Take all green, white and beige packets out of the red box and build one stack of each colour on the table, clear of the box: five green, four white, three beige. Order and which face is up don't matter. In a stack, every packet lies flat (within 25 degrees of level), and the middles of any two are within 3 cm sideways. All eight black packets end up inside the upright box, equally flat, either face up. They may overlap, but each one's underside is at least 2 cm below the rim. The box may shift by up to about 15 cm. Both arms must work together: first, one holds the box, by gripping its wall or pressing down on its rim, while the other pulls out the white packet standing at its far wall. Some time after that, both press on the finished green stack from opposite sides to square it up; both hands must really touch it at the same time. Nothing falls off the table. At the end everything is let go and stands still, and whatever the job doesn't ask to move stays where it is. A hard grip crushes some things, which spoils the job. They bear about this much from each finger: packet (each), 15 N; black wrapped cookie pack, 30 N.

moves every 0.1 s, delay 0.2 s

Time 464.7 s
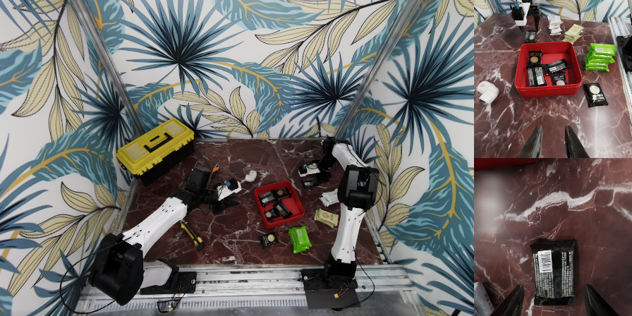C551 R599716390481598498484499599059 L502682344581555517519502402022

hold
R500503500
R500506501
R500505501
R500507501
R500507501
R500506501
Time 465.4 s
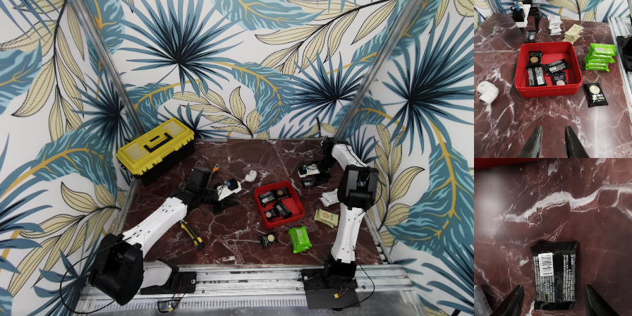C551 R599717390481598497484500599059 L502682344581555517519502402022

R500507502
R500507502
R500506502
R500506502
R500507502
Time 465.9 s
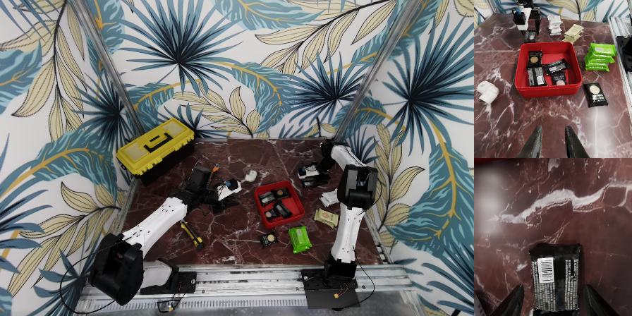C551 R599720389480598497484500599059 L502682344581555517519502402022

R500506502
R500504502
R500502502
hold
R500501501501500500495
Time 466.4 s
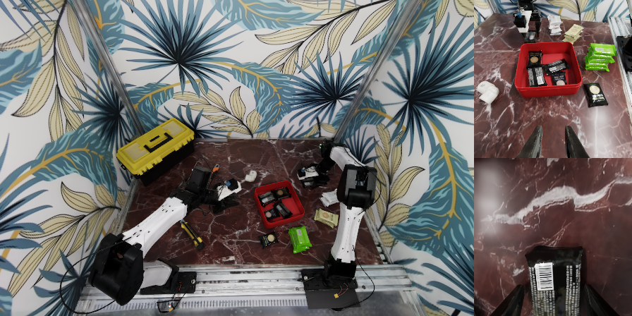C551 R599722390481598497483500599059 L502682344581555517519502402022

R500500501501500500495
R500500501501500500495
R500498501501500500495
R500498501501500500495
R500498501500500500495
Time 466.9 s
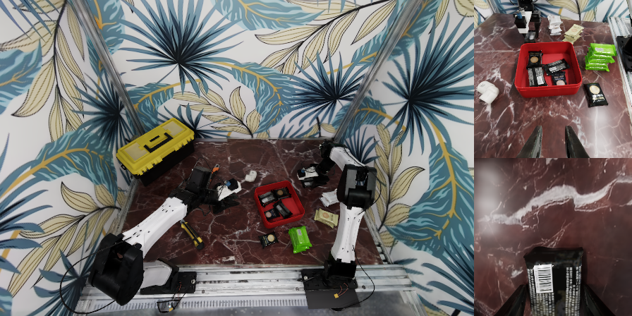C551 R599723390480598497483500599054 L502682344581555517519502402022

R500498500500500500495
R500498500500500500495
R500498500500500500495
R500498500500500500495
R500498500500500500495
